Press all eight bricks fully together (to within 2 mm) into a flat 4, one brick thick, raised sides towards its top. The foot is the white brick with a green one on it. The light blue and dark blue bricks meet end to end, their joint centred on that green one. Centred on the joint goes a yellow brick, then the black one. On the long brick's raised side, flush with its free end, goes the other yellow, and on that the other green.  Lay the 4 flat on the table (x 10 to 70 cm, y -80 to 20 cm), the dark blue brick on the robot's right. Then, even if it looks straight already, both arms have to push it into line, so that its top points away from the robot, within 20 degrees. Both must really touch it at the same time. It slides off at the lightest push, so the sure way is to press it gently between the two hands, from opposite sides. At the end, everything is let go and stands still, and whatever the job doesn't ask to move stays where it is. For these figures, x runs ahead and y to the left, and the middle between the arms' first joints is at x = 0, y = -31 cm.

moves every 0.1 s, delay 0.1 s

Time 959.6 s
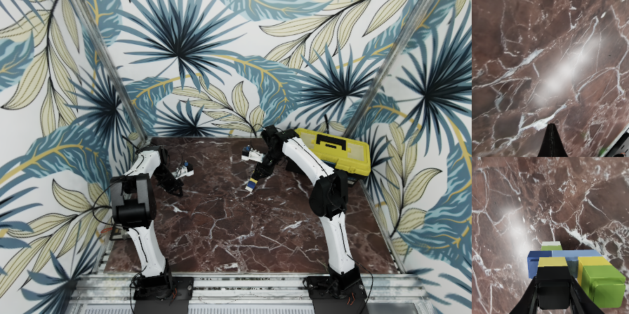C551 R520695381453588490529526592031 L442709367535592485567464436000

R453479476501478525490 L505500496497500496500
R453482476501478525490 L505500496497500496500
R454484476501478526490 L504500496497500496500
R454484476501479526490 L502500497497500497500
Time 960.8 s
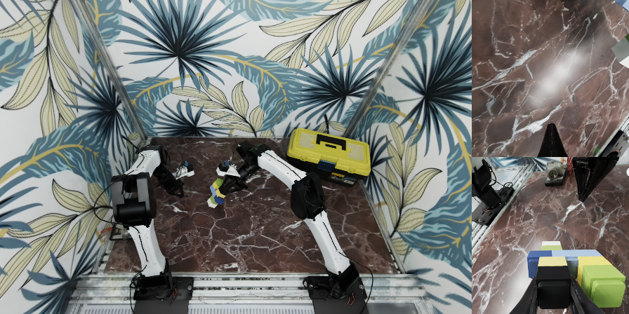C551 R486699365425551457464524590031 L443709366539590482566459437000

R469490483501485531490
R472488485501486531490
R477484489501489529490
R482482490501491527490
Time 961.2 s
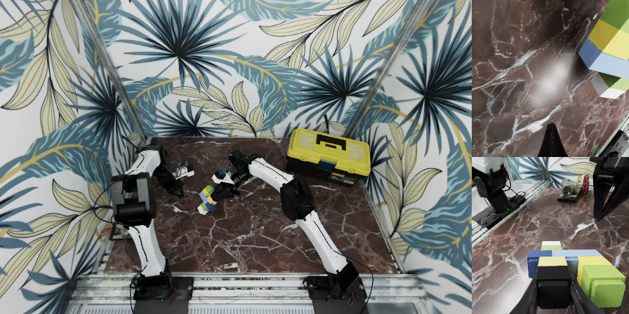C551 R477705360422534447449514585031 L443709366539590482566459437000

R488486493501494521490
R492491495501495516490
R495493496499497511490
R496497496499497508490
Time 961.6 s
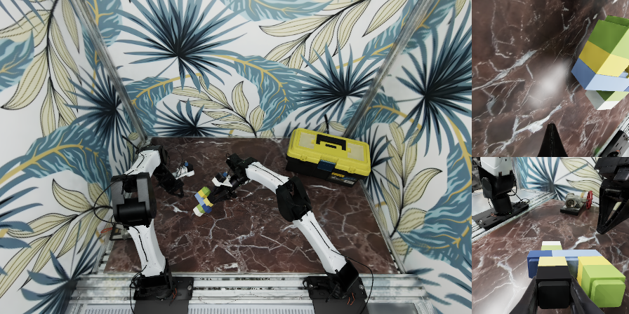C551 R474708359421524444443505582031 L443709366539590482566459437000

R496495496499498508490
R496494496499498507490
R497492496498498507490
R496489497498498507490
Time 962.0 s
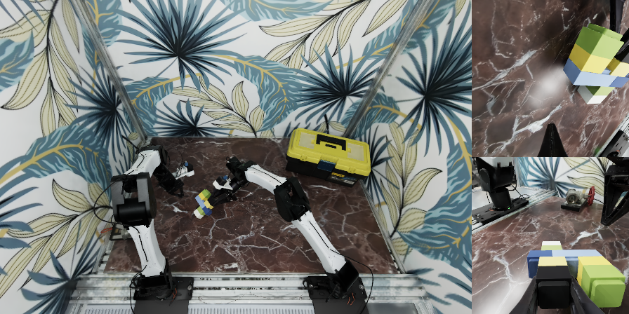C551 R474712359421524444443503582031 L443709366539590482566459437000

R497491497498498506490
R497493497498498506490
R497493497498498505490
R497494497499499504490
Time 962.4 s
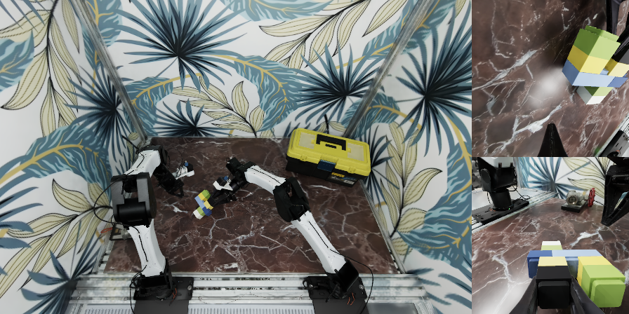C551 R474713359421521443442503582031 L443709366539590482566459437000

R497495498499499503490
R498494498
R498493498
R498493498
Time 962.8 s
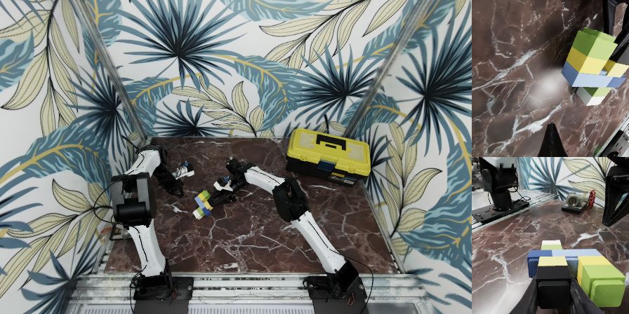C551 R474713359420520443442501581031 L443709366539590482566459437000

R498493498
R498493498
R498493498
R498493498
R498493498
R498494499
R499495499
R500495500
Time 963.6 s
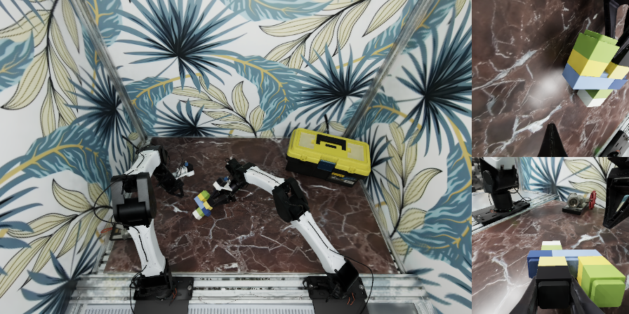C551 R474712358421520442441502581031 L443709366539590482566459437000

R500496500
R500496500
R500496500
R500496500
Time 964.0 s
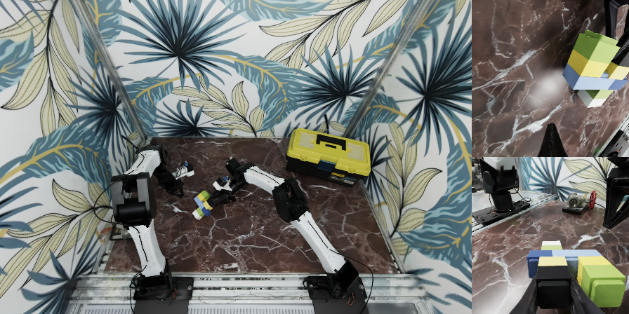C551 R474712358421519442441502581031 L443709366539590482566459437000

R500496501
R500497500
R500497500
R500498501
hold
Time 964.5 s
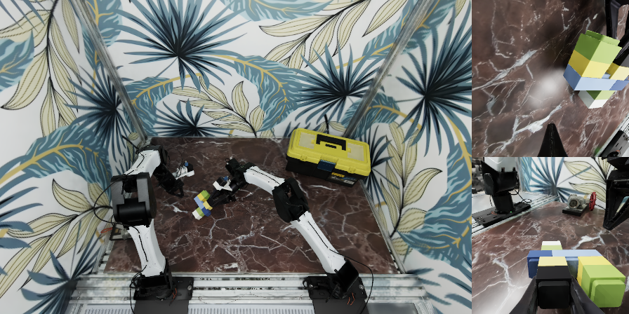C551 R474712358421519442441503581031 L443709366539590482566459437000

hold
hold
R500499501501500501514
R500499501501500500512
R500499501501500500510
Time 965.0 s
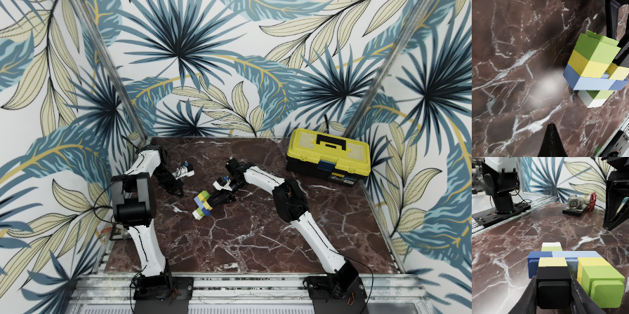C551 R473712358421518442441502581043 L443709366539590482566459437000

hold
hold
R501502500
R501502500
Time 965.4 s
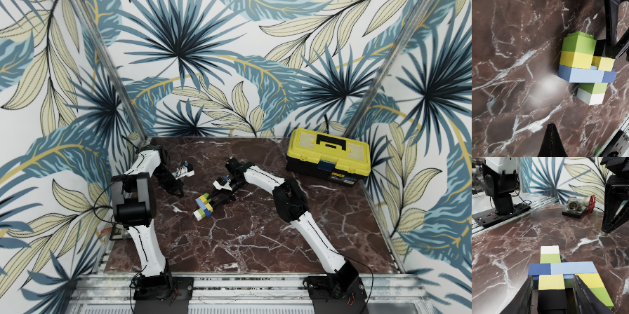C551 R473711358421518442441501581043 L443709366539590482566459437000

R501502500
R503495503 L507504496
R506488505 L515508492
R511479509 L527513484
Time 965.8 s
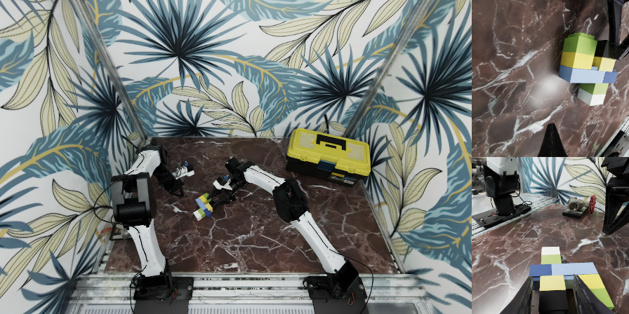C551 R473707359421518442441499581043 L444711366539590483566459437000

R515479508 L536513479
R515492505496501496500 L531503487
R515495501494500494500 L529502492505499500500
R512493498493500494500 L528506493506498499500
